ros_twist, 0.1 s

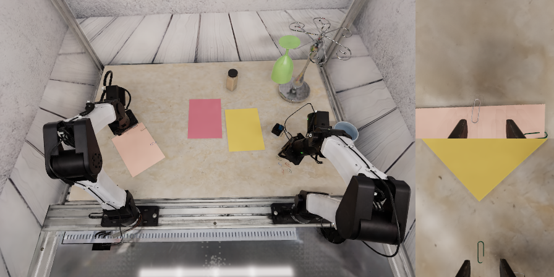R 221 -270 53, 26 33 -91, 76 -64 -1, 29. L 359 364 36, 29 18 -94, 55 -83 1, 34. Camera -122 9 825, 47 1 -88, -1 -100 -2

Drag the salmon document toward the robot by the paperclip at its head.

right_twist: {linear: {x: 0.003, y: -0.002, z: 0.000}, angular: {x: 0.00, y: 0.00, z: 0.00}}
right_gripper: {position: 0.029}
left_twist: {linear: {x: -0.004, y: 0.019, z: -0.012}, angular: {x: 0.00, y: 0.00, z: 0.00}}
left_gripper: {position: 0.034}
